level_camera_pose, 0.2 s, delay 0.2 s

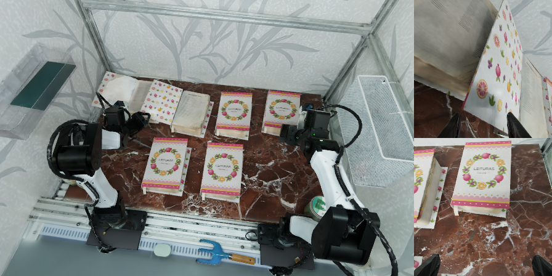R 350 730 493, 10 72 69, 99 0 -14, 93. L -257 837 630, 36 49 80, 70 -70 12, 45. Camera 918, 2 84 54, 100 -2 0
R588683373510572569599500486093 L436709407536549580570430512045

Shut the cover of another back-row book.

L437706408533550580573433512044
